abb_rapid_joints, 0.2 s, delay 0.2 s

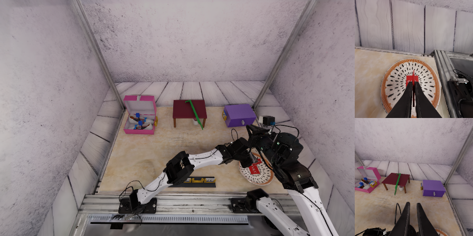R joints 15 38 58 -32 3 1, 255 -256 373, 97 17 -20, 17 -99 0, 13. L joints -68 143 123 -9 22 1, 202 -350 133, -3 -89 -46, -99 -4 15, 2. Camera -139 71 902, 65 2 -76, 0 -100 -2
T_ROB_R: MoveAbsJ [14.6,38.0,57.9,-32.0,3.5,0.5], vmax, fine, tool0;
T_ROB_R: g_MoveTo 13.0;
T_ROB_L: MoveAbsJ [-67.9,143.2,122.7,-9.0,22.1,1.4], vmax, fine, tool0;
T_ROB_L: g_MoveTo 2.4;

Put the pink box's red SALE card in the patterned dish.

T_ROB_R: MoveAbsJ [14.6,38.2,58.2,-31.8,3.6,0.5], vmax, fine, tool0;
T_ROB_R: g_MoveTo 12.9;
T_ROB_L: MoveAbsJ [-68.6,150.3,127.3,-7.1,23.5,2.1], vmax, fine, tool0;
T_ROB_L: g_MoveTo 0.0;
